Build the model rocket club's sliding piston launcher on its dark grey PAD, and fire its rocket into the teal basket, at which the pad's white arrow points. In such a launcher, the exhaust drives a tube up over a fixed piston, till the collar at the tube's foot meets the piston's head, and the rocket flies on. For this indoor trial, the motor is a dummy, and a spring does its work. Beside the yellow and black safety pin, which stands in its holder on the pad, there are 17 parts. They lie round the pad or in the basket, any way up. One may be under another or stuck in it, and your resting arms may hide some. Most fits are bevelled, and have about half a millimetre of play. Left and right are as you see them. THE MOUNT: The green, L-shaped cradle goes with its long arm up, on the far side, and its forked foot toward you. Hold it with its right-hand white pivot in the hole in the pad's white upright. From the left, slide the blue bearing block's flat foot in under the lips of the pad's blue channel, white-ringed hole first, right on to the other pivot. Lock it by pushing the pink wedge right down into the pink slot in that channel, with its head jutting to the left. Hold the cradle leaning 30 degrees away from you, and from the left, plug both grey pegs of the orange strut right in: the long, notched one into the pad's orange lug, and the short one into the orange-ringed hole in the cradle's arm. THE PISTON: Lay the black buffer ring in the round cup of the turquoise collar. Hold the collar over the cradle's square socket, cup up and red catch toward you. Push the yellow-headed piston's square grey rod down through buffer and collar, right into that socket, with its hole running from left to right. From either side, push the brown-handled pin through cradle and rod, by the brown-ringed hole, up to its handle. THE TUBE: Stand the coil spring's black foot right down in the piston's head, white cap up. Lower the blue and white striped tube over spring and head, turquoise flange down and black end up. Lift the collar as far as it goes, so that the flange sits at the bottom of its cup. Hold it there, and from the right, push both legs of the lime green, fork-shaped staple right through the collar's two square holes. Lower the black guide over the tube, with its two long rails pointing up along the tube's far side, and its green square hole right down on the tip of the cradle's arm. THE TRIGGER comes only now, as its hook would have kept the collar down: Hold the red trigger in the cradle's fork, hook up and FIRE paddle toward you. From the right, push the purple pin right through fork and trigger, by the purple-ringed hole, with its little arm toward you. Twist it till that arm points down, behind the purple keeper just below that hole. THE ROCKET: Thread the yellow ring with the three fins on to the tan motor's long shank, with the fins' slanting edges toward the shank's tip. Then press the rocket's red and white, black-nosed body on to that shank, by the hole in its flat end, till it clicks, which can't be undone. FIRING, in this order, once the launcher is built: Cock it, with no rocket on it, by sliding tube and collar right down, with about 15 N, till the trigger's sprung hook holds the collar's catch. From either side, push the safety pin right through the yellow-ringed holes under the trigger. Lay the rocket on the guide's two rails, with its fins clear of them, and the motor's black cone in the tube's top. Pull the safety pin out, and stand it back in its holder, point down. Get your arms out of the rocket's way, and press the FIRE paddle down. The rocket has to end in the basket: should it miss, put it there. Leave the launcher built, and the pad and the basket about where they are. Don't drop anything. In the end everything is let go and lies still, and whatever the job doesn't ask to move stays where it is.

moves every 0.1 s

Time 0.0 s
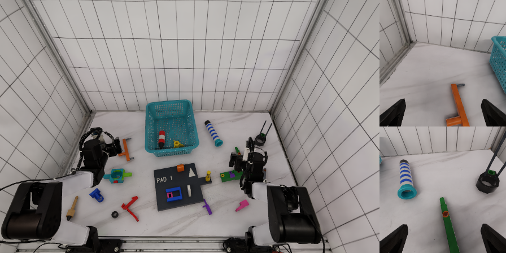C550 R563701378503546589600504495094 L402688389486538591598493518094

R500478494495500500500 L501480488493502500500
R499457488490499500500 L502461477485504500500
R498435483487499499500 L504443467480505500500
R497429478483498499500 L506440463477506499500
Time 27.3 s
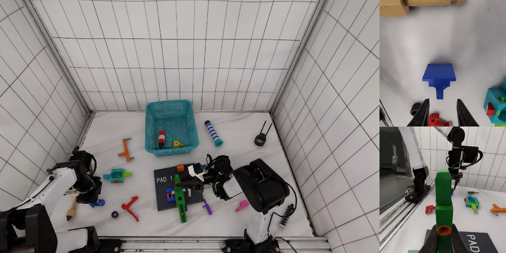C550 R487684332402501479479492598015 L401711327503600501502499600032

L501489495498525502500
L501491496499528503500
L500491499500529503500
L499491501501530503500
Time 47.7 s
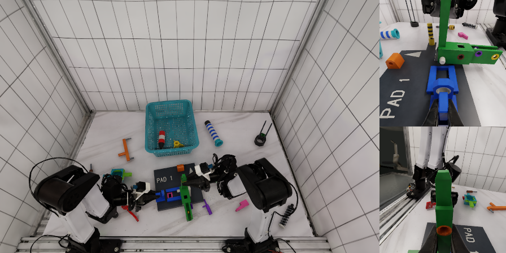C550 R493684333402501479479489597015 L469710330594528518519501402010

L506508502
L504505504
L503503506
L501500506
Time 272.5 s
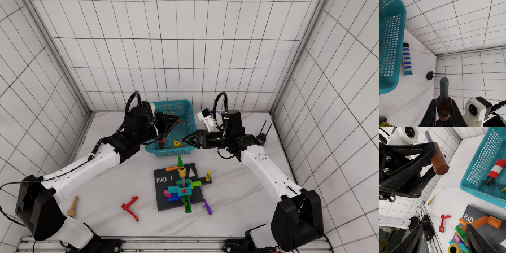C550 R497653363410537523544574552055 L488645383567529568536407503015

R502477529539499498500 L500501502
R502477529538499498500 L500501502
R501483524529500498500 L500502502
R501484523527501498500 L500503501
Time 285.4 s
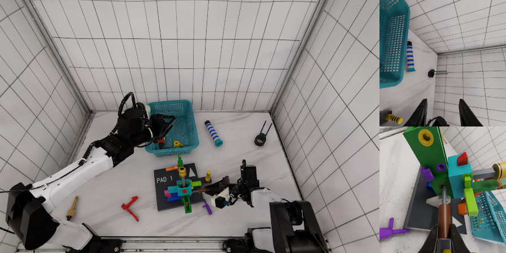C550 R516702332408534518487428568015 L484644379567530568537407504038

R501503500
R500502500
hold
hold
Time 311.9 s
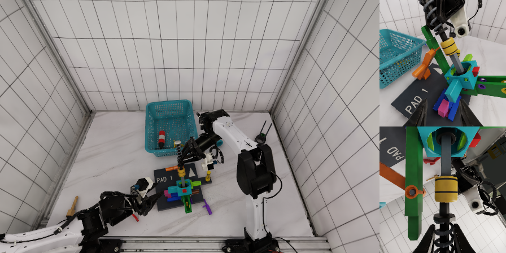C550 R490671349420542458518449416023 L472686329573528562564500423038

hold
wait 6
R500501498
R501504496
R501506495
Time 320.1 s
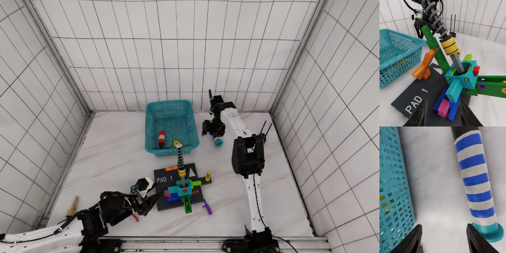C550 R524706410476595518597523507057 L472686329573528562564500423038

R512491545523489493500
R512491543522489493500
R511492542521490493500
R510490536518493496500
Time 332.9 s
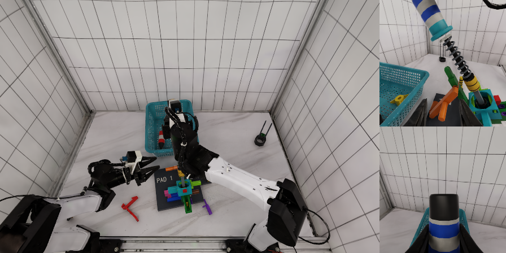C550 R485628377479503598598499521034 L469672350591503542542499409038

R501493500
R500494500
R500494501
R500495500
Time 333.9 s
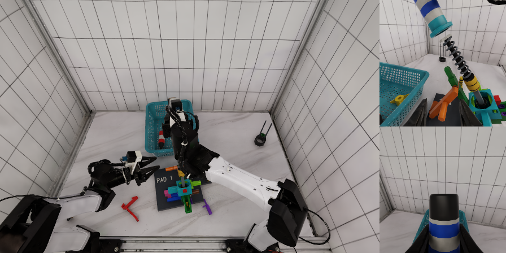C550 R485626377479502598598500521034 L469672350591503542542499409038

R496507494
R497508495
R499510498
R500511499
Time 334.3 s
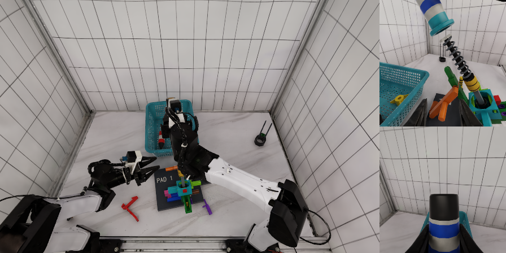C550 R484625376478500598598501522034 L469672350591503542542499409038

R500511500
R500511500
R500511500
R500510500
R500506499
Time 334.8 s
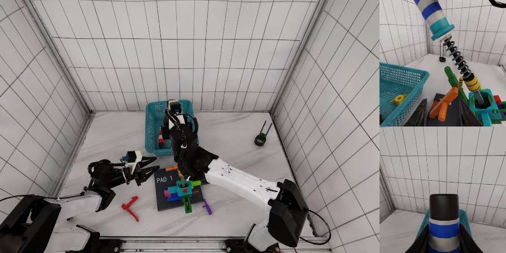C550 R484627376478502598598500522034 L469672350591503542542499409038

R500503499
hold
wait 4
R500501499500499500490
R499502498
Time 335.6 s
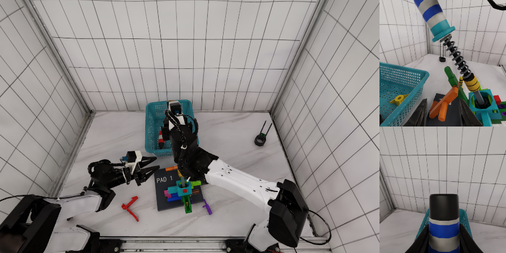C550 R484628376478502598598500522034 L469672350591503542542499409038

R499502498
R498501498
hold
hold
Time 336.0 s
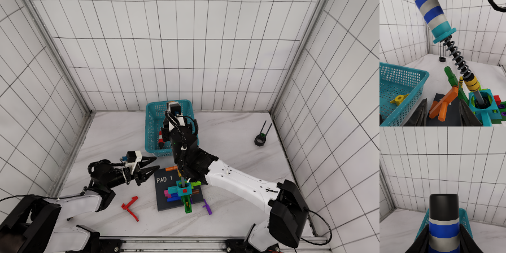C550 R484628375478502597598500522034 L469672350591503542542499409038

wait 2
R500502499
R500503499
R500504499
R500504498
R500502499
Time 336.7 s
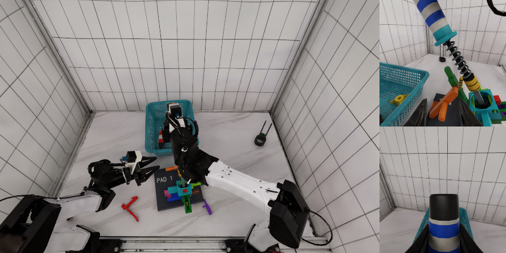C550 R484630375478502597597500522034 L469672350591503542542499409038

hold
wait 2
R500501498
R500504497
R500505496
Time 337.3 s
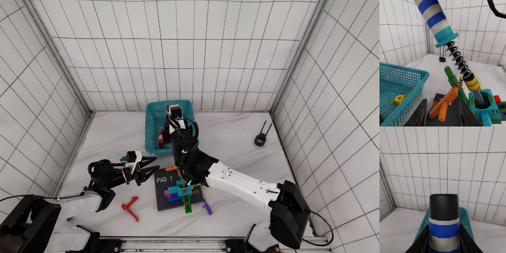C550 R484630374477502597597501523034 L469672350591503542542499409038

R501506496
R502507496
R502507496
R502507496
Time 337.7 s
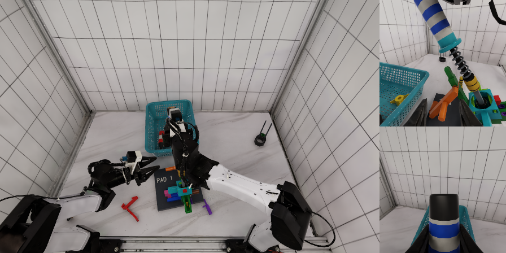C550 R484633372477502597597500523034 L469672350591503542542499409038

R502506496
R502507496
R502504497
R502504497
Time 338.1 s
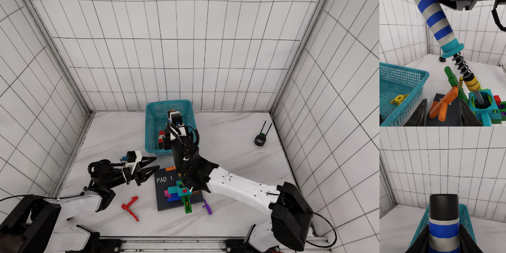C550 R484635371477502597597500523034 L469672350591503542542499409038

R502505496
R502507495
R502507495
R502507496
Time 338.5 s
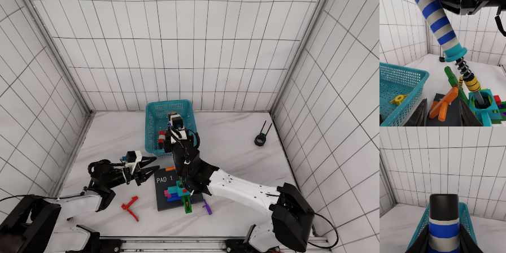C550 R485637369477502597597500523034 L469672350591503542542499409038

R503507496
R502505497
R502505497
R502505497
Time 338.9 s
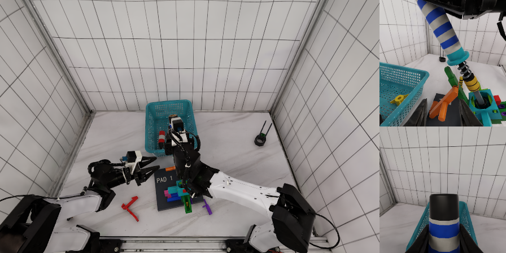C550 R485639368477502597597501523034 L469672350591503542542499409038

R502507496
R502508495
R502508495
R502508496
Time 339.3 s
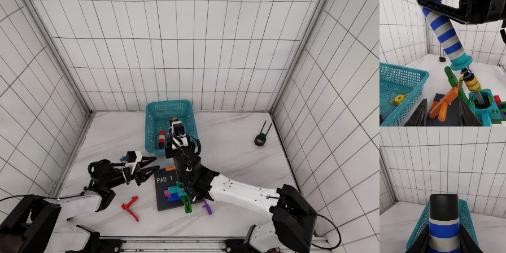C550 R486642366477502597597500523034 L469672350591503542542499409038

R502505497
R502505497
R502505497
R502507496
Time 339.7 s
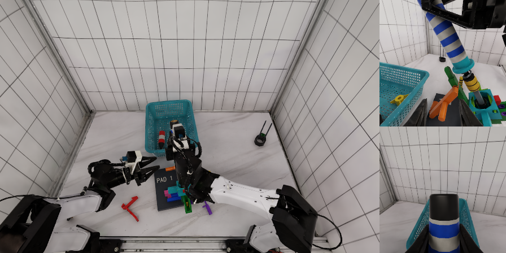C550 R486643365477502597597501523034 L469672350591503542542499409038

R502508496
R502509495
R502508495
R502505497
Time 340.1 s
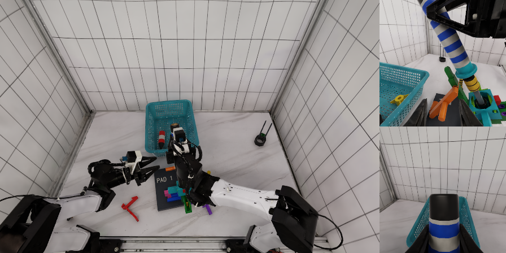C550 R487646363477502597597500523034 L469672350591503542542499409038

R501502499
hold
hold
R501502500
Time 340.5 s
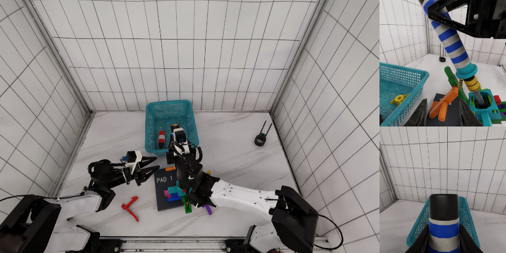C550 R487646363477501597597501523034 L469672350591503542542499409038

R500502500
R500502500
R500502500
R500502501
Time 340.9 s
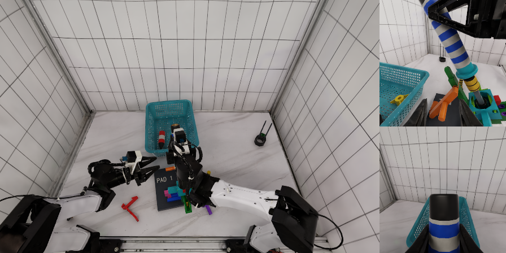C550 R487646363477501597597501523034 L469672350591503542542499409038

hold
hold
R500502501
R500502501
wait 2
R500504499
R500507498
R500507497
R500503498
R499500498
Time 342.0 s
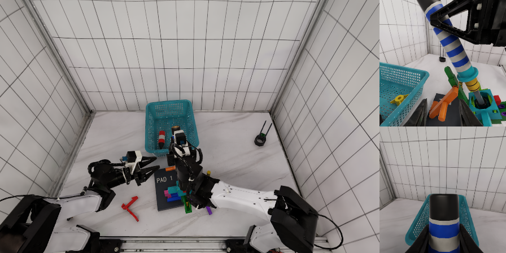C550 R487648363478502597597500522034 L469672350591503542542499409038

R499498499
hold
hold
hold
hold
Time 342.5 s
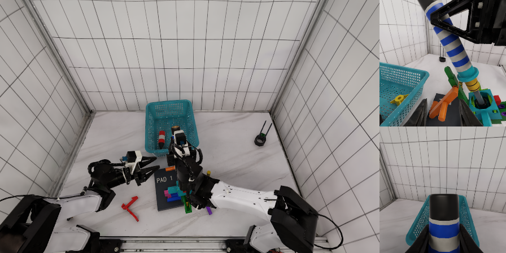C550 R487648362477502597597501523034 L469672350591503542542499409038

hold
hold
R500500500500501499490
R500501501499501500490
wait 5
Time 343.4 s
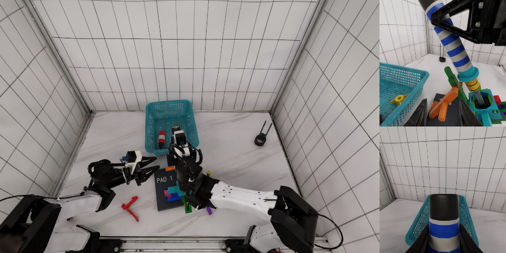C550 R487648362478502598598500522034 L469672350591503542542499409038

hold
hold
hold
R499498501
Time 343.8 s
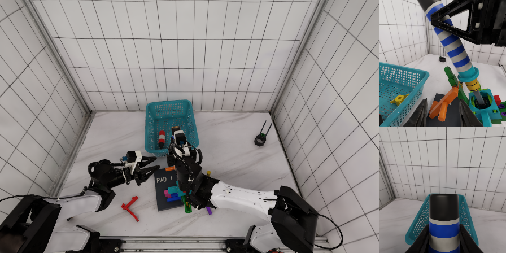C550 R487648362478502598598500522034 L469672350591503542542499409038

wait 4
R500502500
R500503499
R500502499
R501502499
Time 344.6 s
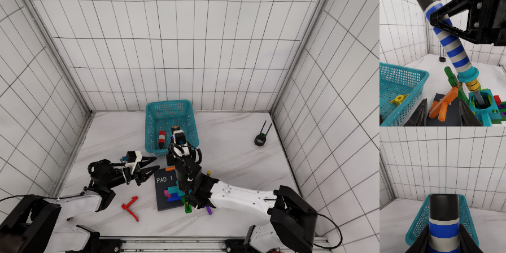C550 R487648363479503598598501521034 L469672350591503542542499409038

R500502499
hold
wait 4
R500502499
R500502499
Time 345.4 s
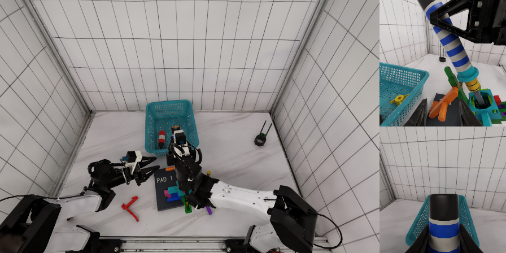C550 R487648363479502598598501521034 L469672350591503542542499409038

R500503499
R500502499
hold
hold
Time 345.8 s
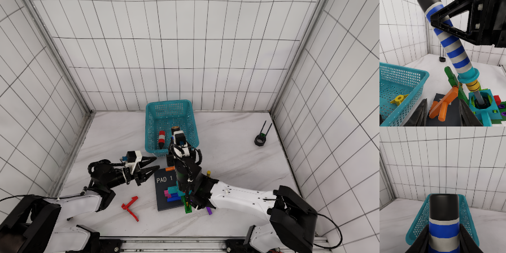C550 R487648362478502598598501522034 L469672350591503542542499409038

hold
R501501499
R501503499
R501504498
R502504498
R501501498
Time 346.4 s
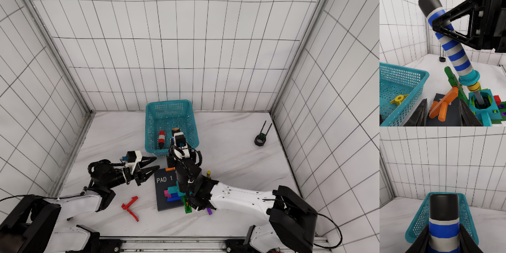C550 R487650362478503598598500522034 L469672350591503542542499409038

hold
R501497499
R501497500
R501498500
R501498500
hold
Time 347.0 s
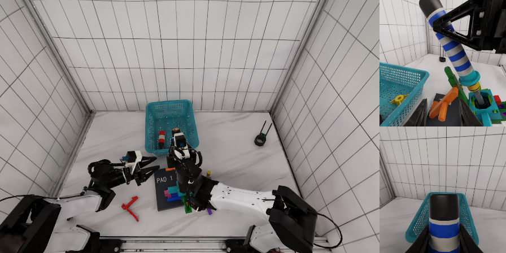C550 R487650362478503598598500522034 L469672350591503542542499409038

hold
R501502498
R501504497
R501506496
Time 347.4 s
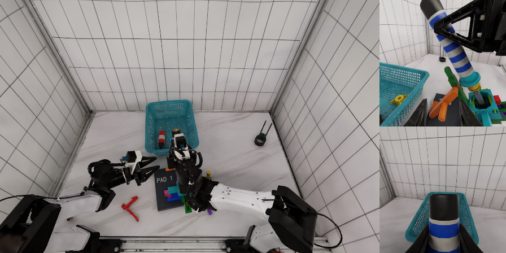C550 R488651361478503598598500522034 L469672350591503542542499409038

R501506496
R501506496
R501505496
R501506496
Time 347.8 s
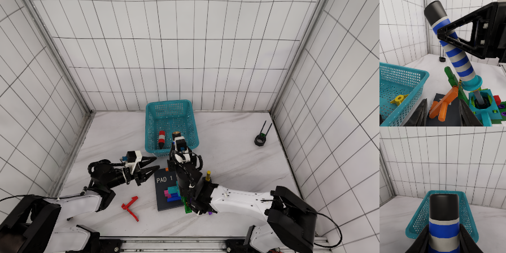C550 R488653360478503598598500522034 L469672350591503542542499409038

R501506496
R501506496
R501506496
R501507496
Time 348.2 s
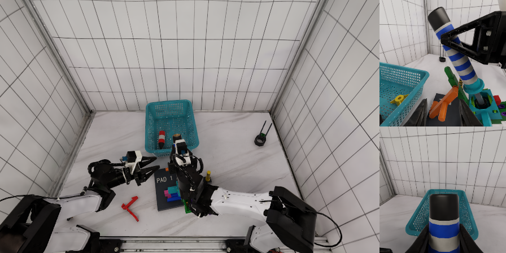C550 R488655358478503598598501522034 L469672350591503542542499409038

R501507496
R500507496
R500507496
R500507497
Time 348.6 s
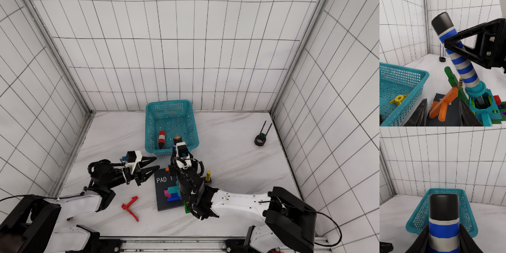C550 R489657357478502598598501522034 L469672350591503542542499409038

R499506498
R499505499
R498504500
R498504500
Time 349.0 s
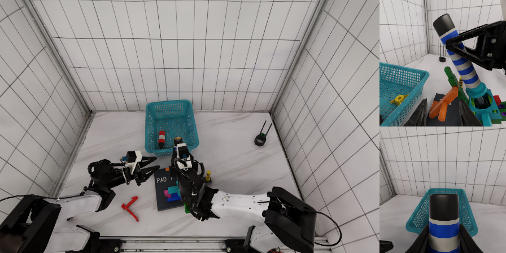C550 R489657357479502598598502521034 L469672350591503542542499409038

R498504500
R498504500
R498503500
R499502500
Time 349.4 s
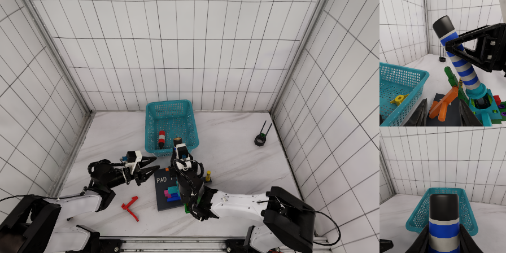C550 R489658356479502598598501521034 L469672350591503542542499409038

hold
hold
hold
R500500500500500500514
R500499500500500500514
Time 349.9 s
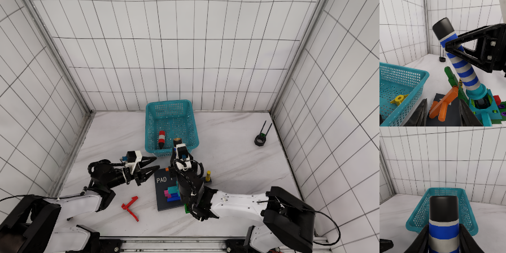C550 R489658356479502598598501521036 L469672350591503542542499409038

R503499486500500500511
R506500471
R513496465498496499500
R521488468496493498500
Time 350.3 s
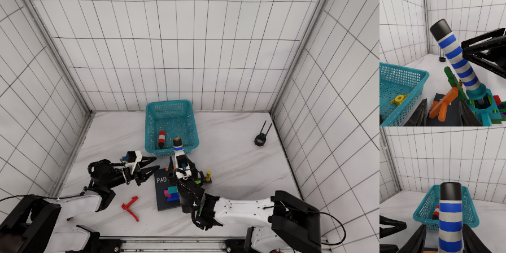C550 R489658348474503597597500526046 L469672350591503542542499409038

R529489484492490500495
R530499494487486501495
R527518502483484503494
R524532505479485505500
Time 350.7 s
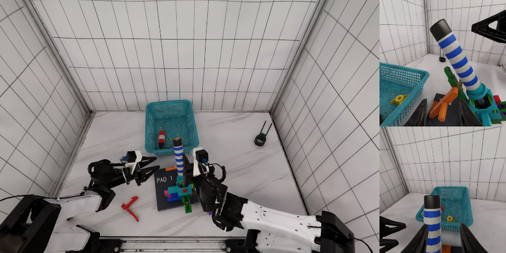C550 R501651347466506594594511533040 L469672350591503542542499409038

R518538502477485509500
R515537499476485512500
R515533496477487515495
R514529493477488518495
